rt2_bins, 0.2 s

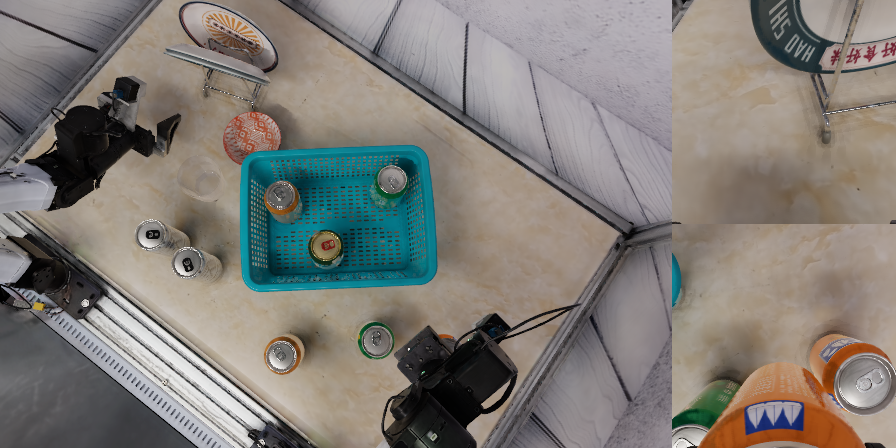R 317 -358 214, 35 -7 -94, -19 -98 1, 66. L 382 336 85, 87 13 -48, 11 -99 -6, 88. Camera 277 -188 960, 15 11 -98, 59 -81 0

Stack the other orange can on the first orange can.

0 126 125 128 127 129 126 108 128 128 128 128 128 128 0
